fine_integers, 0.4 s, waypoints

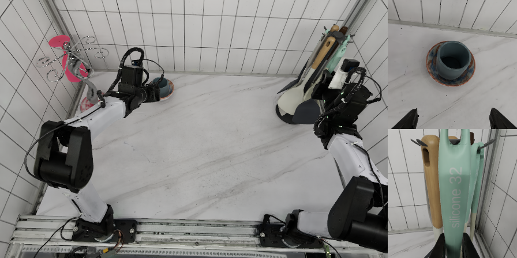R 439 -400 320, 99 -15 -2, -15 -99 1, 14. L 480 201 162, 76 -15 -64, -2 -98 20, 71. Camera -126 30 850, 54 -1 -84, 2 -100 2
43896,-39959,31992,21624,-1492,21192,1351,48044,20140,16232,26785,967,12258,7051

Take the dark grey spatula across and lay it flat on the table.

38733,-38747,32315,21712,-3266,21922,0,46890,15015,17153,24642,2891,11419,6390
